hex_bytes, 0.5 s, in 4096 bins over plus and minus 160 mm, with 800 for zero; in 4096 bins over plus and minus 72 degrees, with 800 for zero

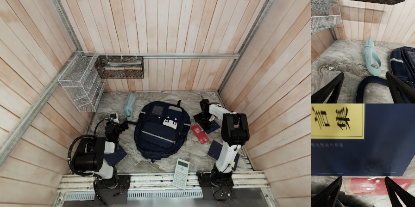R 345 870 480, 0 100 -1, 46 -1 -89, 93. L -263 789 492, 0 25 97, 100 -7 2, 93. Camera 888, 0 78 63, 100 0 0

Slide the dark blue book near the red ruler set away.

9997AD8238017F1820000800800800800800800000
